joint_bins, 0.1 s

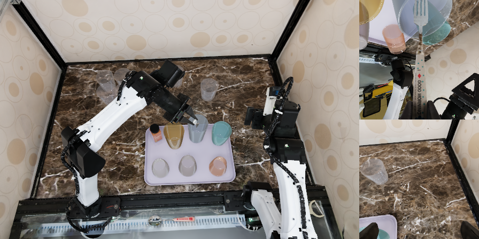R joints -7 46 48 -36 0 0, 279 -341 249, 81 -10 -57, -13 -99 0, 93. L joints -44 114 117 -69 39 -95, 246 -88 257, -22 -66 -72, 71 -61 35, 16. Camera -101 -38 942, 46 -1 -89, -4 -100 -1

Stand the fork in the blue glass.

128 128 128 128 128 128 253 129 134 130 128 129 129 0
